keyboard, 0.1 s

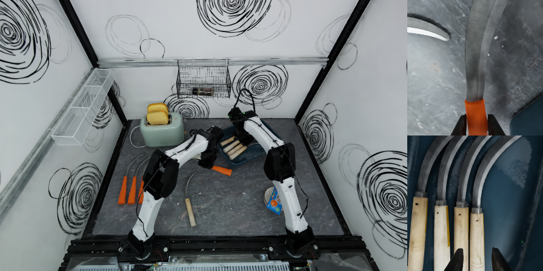R 225 791 622, 26 94 24, 63 2 -78, 29. L 29 809 484, 10 99 7, 41 -10 91, 20. Camera 883, 0 76 65, 100 0 0

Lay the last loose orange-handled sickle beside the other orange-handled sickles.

R> a2 r4 s3 L> a14 r4 s3 e3 x20
